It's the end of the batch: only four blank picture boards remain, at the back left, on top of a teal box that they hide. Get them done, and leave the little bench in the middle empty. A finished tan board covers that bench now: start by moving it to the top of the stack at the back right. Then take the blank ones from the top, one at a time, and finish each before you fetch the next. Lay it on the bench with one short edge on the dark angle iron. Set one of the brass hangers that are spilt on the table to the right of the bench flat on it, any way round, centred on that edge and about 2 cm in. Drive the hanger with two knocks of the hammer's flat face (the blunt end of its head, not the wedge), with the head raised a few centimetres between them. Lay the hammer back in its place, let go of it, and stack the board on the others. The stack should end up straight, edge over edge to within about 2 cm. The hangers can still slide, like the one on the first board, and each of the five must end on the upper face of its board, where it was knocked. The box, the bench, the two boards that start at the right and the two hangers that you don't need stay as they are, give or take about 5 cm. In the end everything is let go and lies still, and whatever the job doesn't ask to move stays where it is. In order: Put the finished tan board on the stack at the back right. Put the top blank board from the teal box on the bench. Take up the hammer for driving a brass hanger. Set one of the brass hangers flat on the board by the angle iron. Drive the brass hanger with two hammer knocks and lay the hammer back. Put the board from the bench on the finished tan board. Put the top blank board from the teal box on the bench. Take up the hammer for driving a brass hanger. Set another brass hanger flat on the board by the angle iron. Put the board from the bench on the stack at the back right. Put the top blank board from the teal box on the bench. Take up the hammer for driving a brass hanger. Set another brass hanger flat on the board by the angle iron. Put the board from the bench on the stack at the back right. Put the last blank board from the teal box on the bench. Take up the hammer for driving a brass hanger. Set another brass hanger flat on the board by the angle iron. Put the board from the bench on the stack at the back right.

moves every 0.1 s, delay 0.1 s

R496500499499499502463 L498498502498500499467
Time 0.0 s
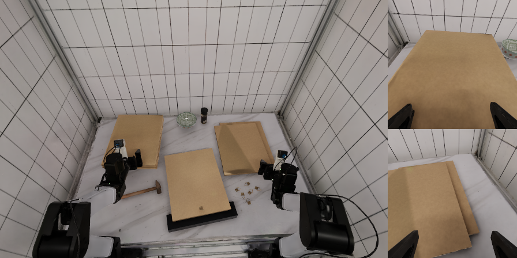C550 R590707373509541591599504488093 L423696382496537593600495506093

R492500499499498504463 L496497504497500499467
R481500498498496510481 L493493507495500498482
R470497497497493516500 L490488511495500497500
R460494496497491521500 L486486514492500496500
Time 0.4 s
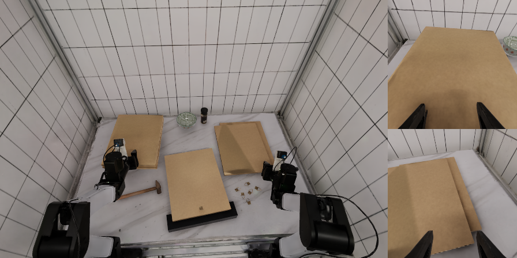C550 R588709372506544589599508490057 L422696382496540591600495507061

R456493496496490524500 L485488515489501495500
R455493496495489525500 L484493516485501494500
R454493496494489526500 L484500515482502494500
R453491497495489527500 L484508513480502493500
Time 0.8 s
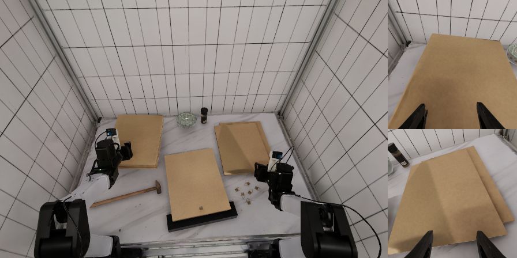C550 R575709370486549586595530499057 L414688390496547588599491509061

R452489497495489527500 L485511511479502493500
R452489497495489527500 L485511510479503493500
R453488497495489527500 L485510510480503493500
R453488497496489527500 L484510509480503493500
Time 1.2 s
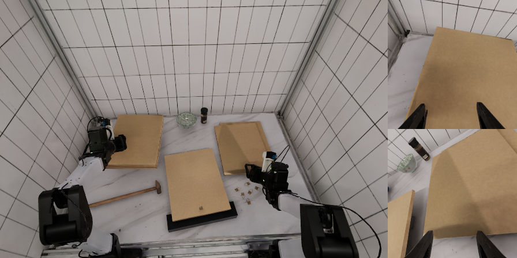C550 R562709368466549580585552505057 L408688396500562579598486511061

R453489497496489527500 L484510509480503493500
R453492498496489527500 L485510509479503493500
R456493498496490525500 L487510507480502493500
R466492499498492520500 L492511501484502494500
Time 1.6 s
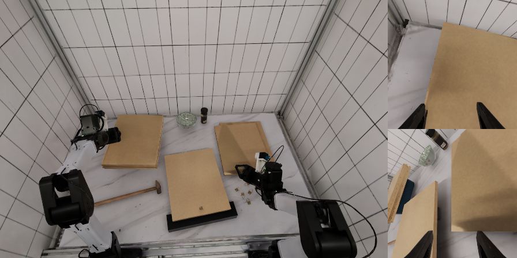C550 R551709366449545573572569507057 L402688401503571570598483513061

R471491499499493517500 L496511496486502495500
R475492499500494516500 L497510494488502496500
R476495498500494514500 L497506498491502496500
R479497497500495512500 L496505499493501497500
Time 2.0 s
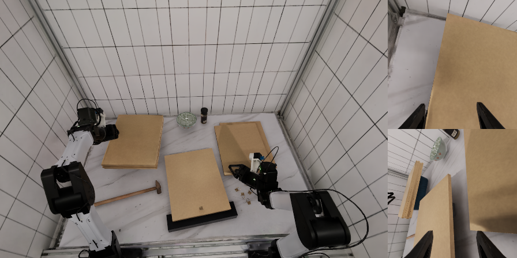C550 R543709366439539568559580508057 L400689402507579562597481514061

R482496497500496511500 L496505499493501497500
R487494498502497508500 L498505499495501498500
R488495498501497507500 L497504500495501497500
R488496498501496506500 L497504500495501497500
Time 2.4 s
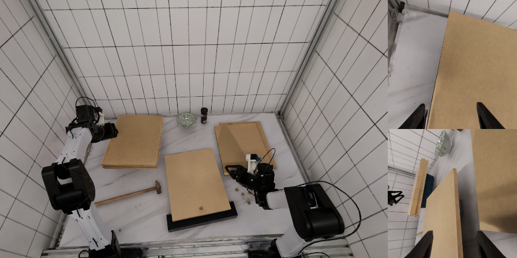C550 R539710365434535566552585507057 L398690403508581558597480515061

R487498497501496507500 L495503502494501497500
R486499497500496507500 L495503502494501497500
R488498497501496506500 L497504500495501498500
R491496498501497504500 L499505497496501498500
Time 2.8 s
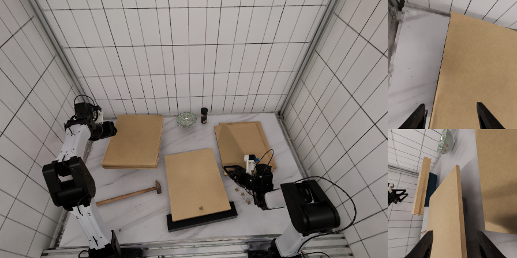C550 R536711365430532564547588507057 L397689405509582556597479516061

R494495498502498503500 L500505496496501498500
R495496498501498502500 L500504498497501498500
R495497498 L499504499498501498500
R495498497 L499503499
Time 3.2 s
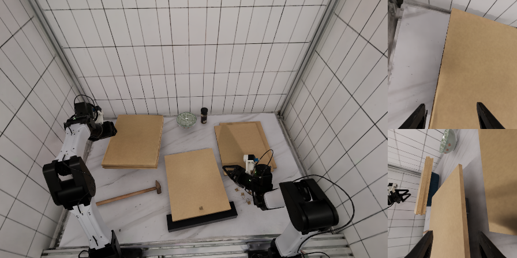C550 R535710365430531564546588508057 L397690404510583554596479516061

R496498498 L499503499
R498499498
hold
hold
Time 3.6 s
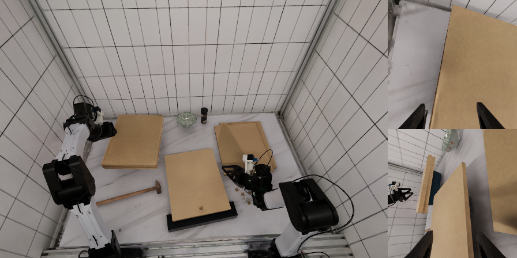C550 R534709364428529563545589509057 L397691403511584553596477515061

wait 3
R498504500499499500500 L499512502
R495508500498498500500 L498524504
R489515500497496499500 L498527504
R483518500496494499500 L500527502
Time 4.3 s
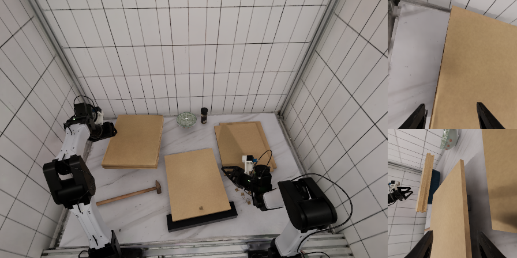C550 R533712364427532561545589507057 L397694404512584553596477515061

R478514501498493499500 L501521501
R476507502500492500500 L501515501
R475500503502493500500 L502514501
R476499503502493500500 L502514501
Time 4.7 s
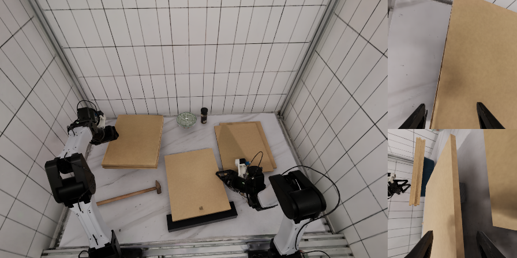C550 R526719361423536553545589506057 L397699404512584553596477515061

R482498504502495500500 L503512501
R487498505502497500500 L503511501
R494494505501498504493 L503510500
R497490506500499508493 L502509499
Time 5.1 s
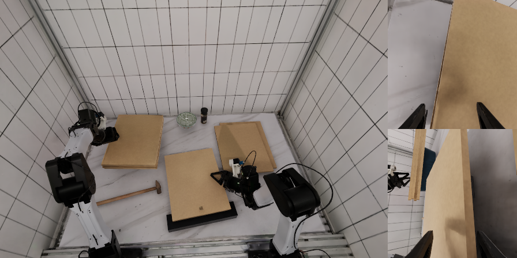C550 R521719360420535549544589508054 L397700405511584554596477515061

R500483507498500515485 L502508498
R501478507497500521488 L502508498
R501475506497500523479 L502508498
R501473505498500524484 L502506498
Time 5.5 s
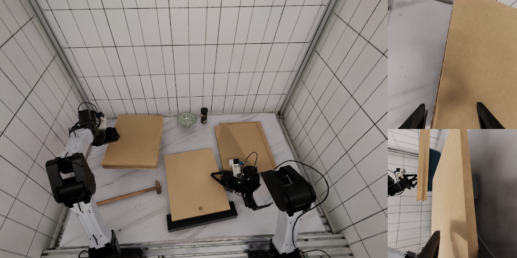C550 R521718361416527547531595501032 L397702404511584554596477515061

R500473504501500518482 L501503499
R499474504504499512489
R499478504505499507494
R500484504504500504500
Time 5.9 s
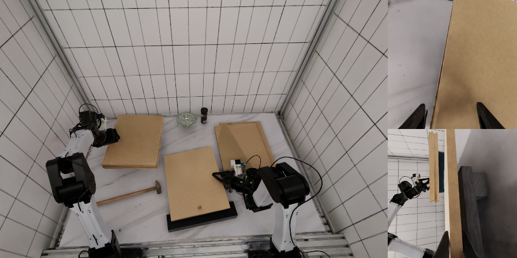C550 R521715361414518547519598498015 L397702404512584553596477515061

R501487504504500503500
R501489504504500502500
R501490504504500501500
R501493504503501501500
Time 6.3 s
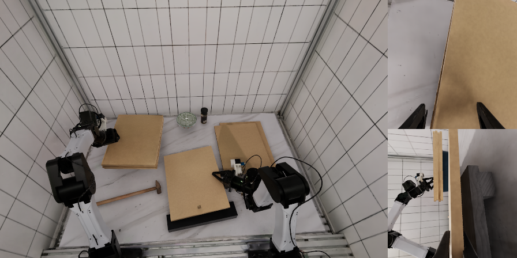C550 R521713361413515547516599499015 L397703404511584553596477516061

R501493504503501500500
R501494504503501500500
R501495504
R501495504503501500494
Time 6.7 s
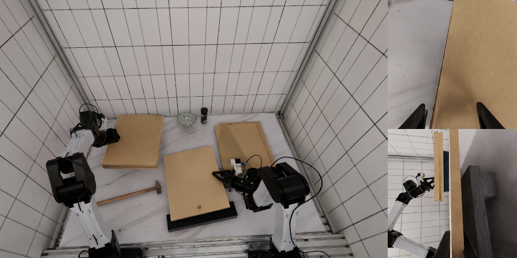C550 R521713361413514547516599499015 L397703404511584553596477516061

R501495504503501500495
R501495503
R501497502
R501498502
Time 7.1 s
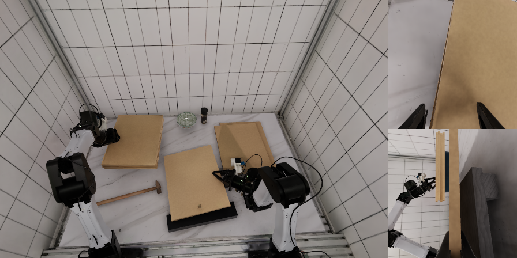C550 R521712362413514547516599501011 L397703404511584553596477516061

R500498502
R500499501
hold
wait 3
R501492502502499501489
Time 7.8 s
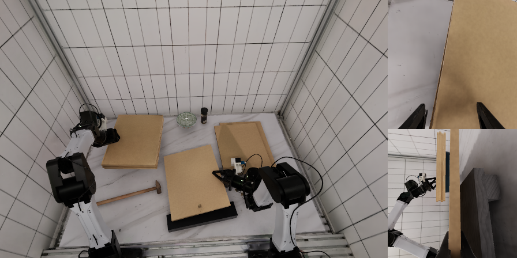C550 R521712362413513547515599501011 L397703404511584553596477516061

R501484504504499502489
R504473508505499504490
R505463512505499506490
R509462514504498506490
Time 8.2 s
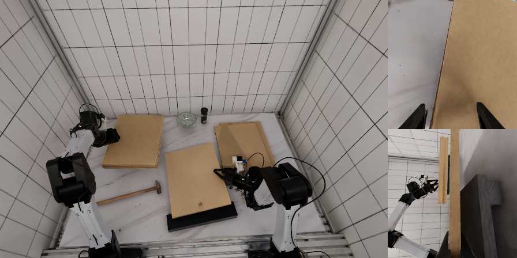C550 R523707365414510550515599506010 L397703404511584553596477516061

R513466514502497506490
R521481514497497504490
R527493515494497503490
R520500509492497502490
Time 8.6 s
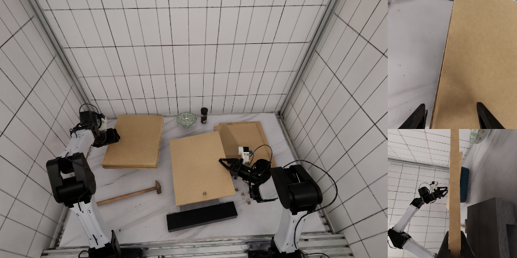C550 R531699372415505553512599510010 L397703404511584553596477516061

R520503509493497502490
R522505510493496502490
R521505510494496502490
R526507513494497501490
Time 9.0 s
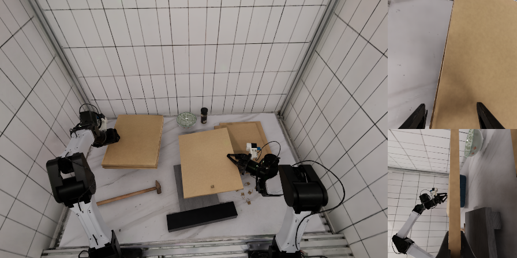C550 R540697378417505555512599508010 L397703404511584553596477516061

R528513515493498501490
R523516512492497501490
R525516513492497502490
R526515513492497502490
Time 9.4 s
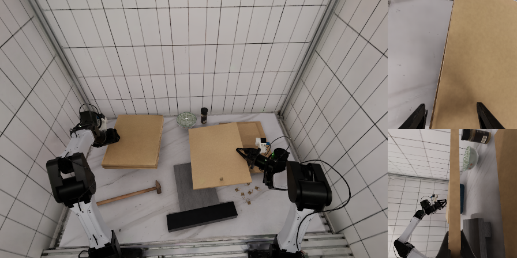C550 R550697384419506558513599508010 L397703404511584553596477516061

R523514511492496503490
R525513513492497503490
R526514513492497503490
R522514512492496503490
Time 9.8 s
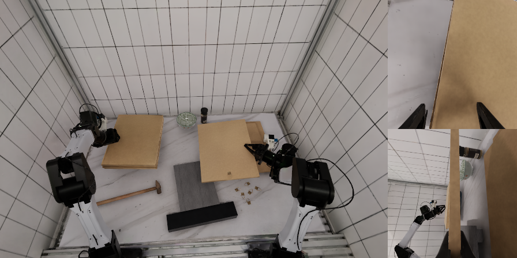C550 R561697391421507561514599507010 L397703404511584553596477516061

R524514513493497503490
R526515514492497504490
R522515512492497504490
R524517514492497504490
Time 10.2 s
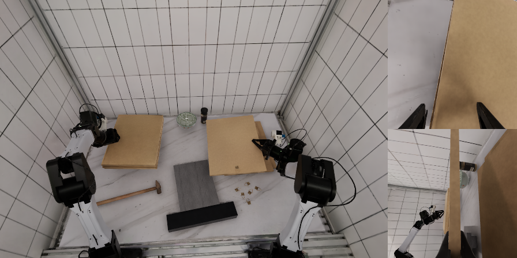C550 R572697398423507564516598508010 L397703404511584553596477516061

R522519513493496503490
R516519511493495503490
R512522508492494503490
R507522505492493503490
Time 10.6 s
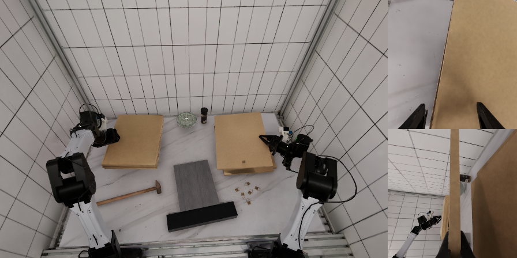C550 R581699404426508566518598508010 L397703404511584553596477516061

R504522505492492503490
R502521503492493504490
R500520500492493505490
R498519498492493505490
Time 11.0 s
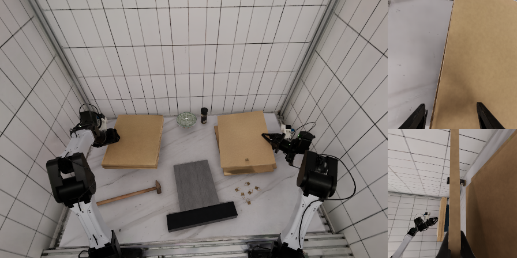C550 R586701409426511566521598507010 L397703404511584553596477516061

R497518497493493505490
R496517498493493505490
R497516498493493505490
R496516498493493505490
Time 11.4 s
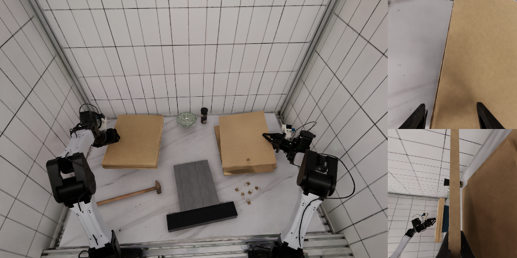C550 R588703411426513566523597507010 L397703404511584553596477516061

R495514495494493506490
R493513493493493506490
R491513492493493507490
R491512492494493507490
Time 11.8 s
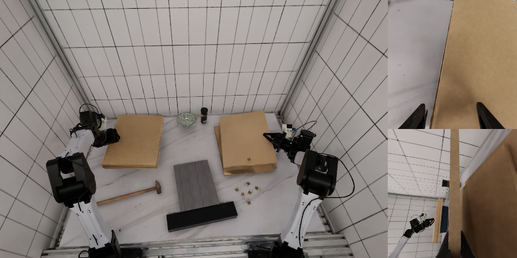C550 R589704411426514566524597506010 L397703404511584553596477516061

R491511493494493507490
R491511493494493507490
R491509493494494506490
R492505494496495505490
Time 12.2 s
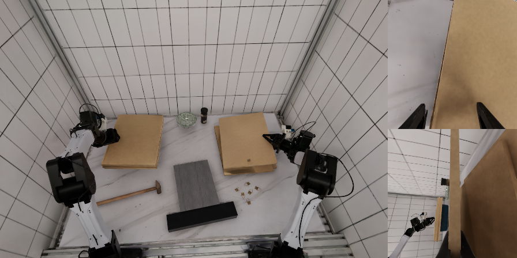C550 R588707411424514564521598504010 L397703404511584553596477516061

R494500496498496504490
R496498497499497502490
R498499499
hold
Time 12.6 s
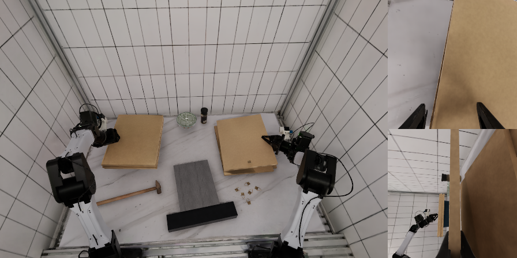C550 R587707409421513561517598502010 L397703404511584553596477516061

hold
hold
hold
R500503499
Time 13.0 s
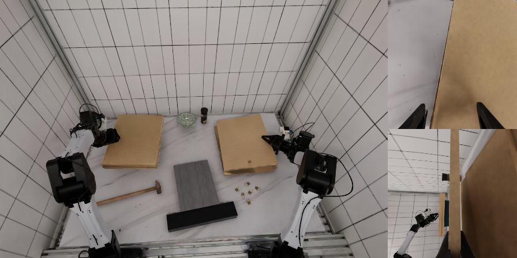C550 R587707409421513560517598502010 L397703404511584553596477516061

R500505498500502500490
R500510496
R499516495500503500490
R499523495499503500490
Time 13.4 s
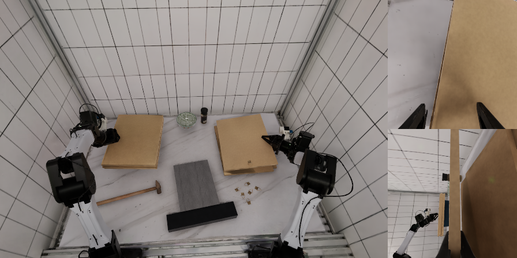C550 R587707409421512561518598503010 L397703404511584553596477516061

R499527497499503500490
R501525498
R501520499
R501512499500503499506
